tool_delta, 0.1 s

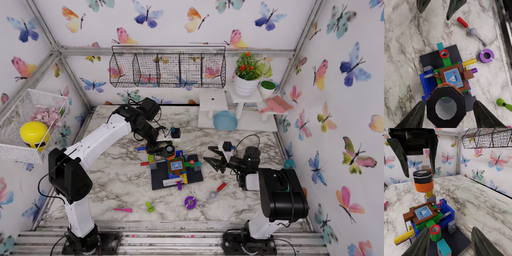R 81 711 441, -91 5 41, 41 0 91, 52. L -95 670 437, 55 84 -5, -12 2 -99, 64. Camera 881, 1 77 63, 100 -1 0

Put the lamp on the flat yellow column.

R500500500500500500499 L501501498500501500501
